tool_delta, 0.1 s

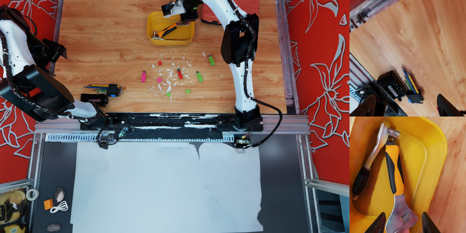R 24 743 600, -37 91 17, -27 -28 92, 47. L -453 679 335, 0 100 0, 47 0 88, 78. Camera 843, 0 98 19, 100 0 0

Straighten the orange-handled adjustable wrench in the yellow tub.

R499496501502499500501 L500500500500500500501
